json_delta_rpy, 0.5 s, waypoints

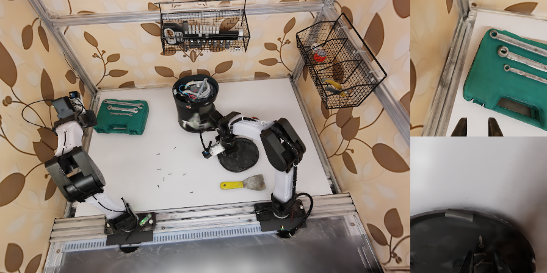R 273 -116 31, 0 0 -100, 93 38 0, 17. L 424 474 173, 69 13 -71, 18 -98 -1, 19. Camera -190 -1 956, 52 -2 -86, -8 -100 -2

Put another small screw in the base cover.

{"right": {"position": {"x": -1.1, "y": 4.8, "z": 25.7}, "rotation": {"roll": 0.1, "pitch": -0.3, "yaw": -0.5}, "grip": 0.27}, "left": {"position": {"x": -0.1, "y": 0.0, "z": -0.1}, "grip": 0.20}}
